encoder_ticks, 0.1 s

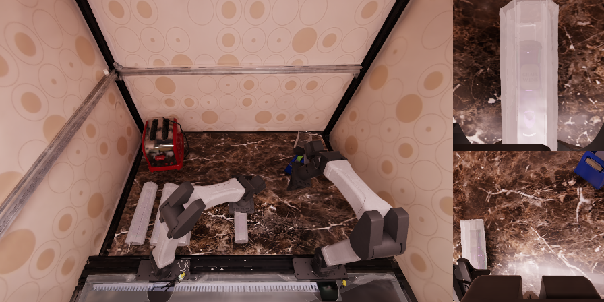R joints 6 86 72 -59 -19 13, 271 -211 144, 25 35 -90, -3 -93 -37, 0. L joints -55 115 82 -50 -12 -53, 215 -4 24, 25 1 -97, -2 -100 -2, 55. Camera -125 62 876, 64 -1 -77, -1 -100 0
2117,3021,2864,1377,1833,2201,0,1418,3355,2983,1481,1908,1444,55

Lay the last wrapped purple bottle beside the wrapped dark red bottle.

2117,3021,2864,1377,1833,2201,1,1417,3357,2976,1490,1908,1443,37
